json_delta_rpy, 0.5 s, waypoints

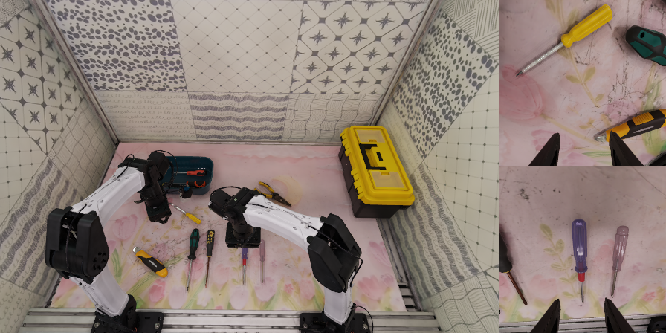R 209 -35 97, -1 -4 -100, -4 -100 4, 44. L 309 246 105, -2 0 -100, -90 -43 1, 49. Camera -119 -42 902, 63 -1 -78, 0 -100 1

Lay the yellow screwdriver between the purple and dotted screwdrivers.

{"right": {"position": {"x": 1.2, "y": -146.0, "z": 17.0}, "rotation": {"roll": 1.6, "pitch": -0.4, "yaw": 2.1}}, "left": {"position": {"x": 35.3, "y": -73.2, "z": -19.1}, "rotation": {"roll": -0.4, "pitch": -0.7, "yaw": -50.9}}}
